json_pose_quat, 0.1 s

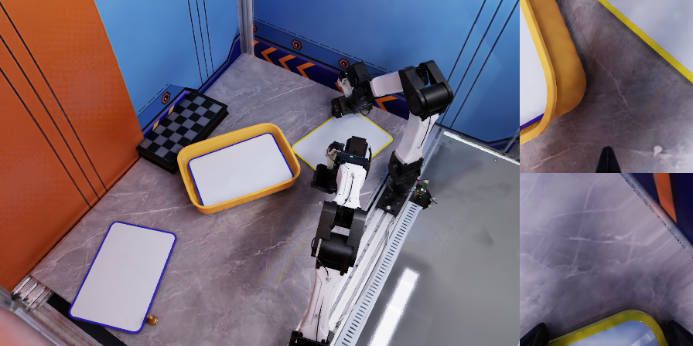R 289 -503 13, 39 -27 -88, -62 -78 -3, 84. L 213 -134 74, 56 -9 -82, -77 -41 -48, 0. Camera -39 547 1175, 31 -47 -83, -84 -54 -1
{"right": {"position": [0.289, -0.503, 0.013], "rotation": [0.066, 0.915, -0.323, 0.234], "gripper": 0.084}, "left": {"position": [0.213, -0.134, 0.074], "rotation": [0.122, -0.795, 0.528, -0.272], "gripper": 0.000}}

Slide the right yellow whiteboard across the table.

{"right": {"position": [0.258, -0.482, 0.000], "rotation": [0.063, 0.925, -0.325, 0.185], "gripper": 0.085}, "left": {"position": [0.237, -0.162, 0.062], "rotation": [0.127, -0.794, 0.521, -0.288]}}
